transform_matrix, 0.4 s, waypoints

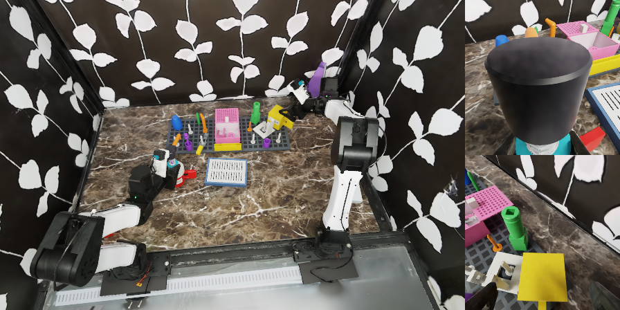R 546 -280 142, 59 63 -51, 73 -68 0, 84. L 323 195 103, 85 -37 -38, -39 -92 2, 40. Camera -160 3 880, 55 -4 -84, -9 -100 -1
right matrix: 0.349 0.732 0.586 0.546 0.377 -0.681 0.627 -0.280 0.858 0.002 -0.514 0.142; gripper: 0.084
left matrix: 0.353 -0.394 0.848 0.323 -0.135 -0.919 -0.371 0.195 0.926 0.017 -0.378 0.103; gripper: 0.040

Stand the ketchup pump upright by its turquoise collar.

right matrix: 0.348 0.732 0.586 0.546 0.377 -0.681 0.627 -0.280 0.858 0.003 -0.513 0.142
left matrix: 0.370 -0.374 0.851 0.323 -0.134 -0.927 -0.349 0.199 0.919 0.015 -0.393 0.100; gripper: 0.000
